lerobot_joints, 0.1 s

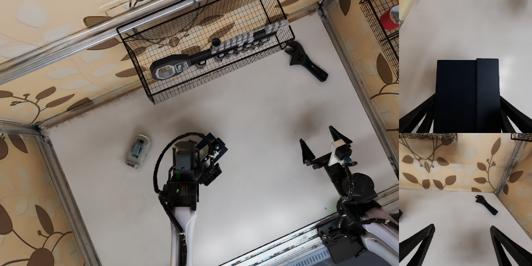R joints 3 73 9 52 4 0, 339 -291 141, 98 0 -21, 0 -100 1, 93. L joints -25 120 98 -45 20 40, 425 51 109, 19 -46 -87, -93 -37 0, 90. Camera 451 61 976, 5 -3 -100, -40 -91 0
{"right_j1.pos": 3.5, "right_j2.pos": 73.1, "right_j3.pos": 9.4, "right_j4.pos": 52.0, "right_j5.pos": 3.9, "right_j6.pos": -0.2, "right_grip.pos": 100, "left_j1.pos": -24.8, "left_j2.pos": 120.4, "left_j3.pos": 98.2, "left_j4.pos": -45.1, "left_j5.pos": 20.3, "left_j6.pos": 40.4, "left_grip.pos": 97}

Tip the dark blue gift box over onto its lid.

{"right_j1.pos": 3.5, "right_j2.pos": 73.1, "right_j3.pos": 9.4, "right_j4.pos": 52.0, "right_j5.pos": 3.9, "right_j6.pos": -0.2, "right_grip.pos": 100, "left_j1.pos": -24.8, "left_j2.pos": 120.4, "left_j3.pos": 98.2, "left_j4.pos": -45.1, "left_j5.pos": 20.3, "left_j6.pos": 40.4, "left_grip.pos": 89}
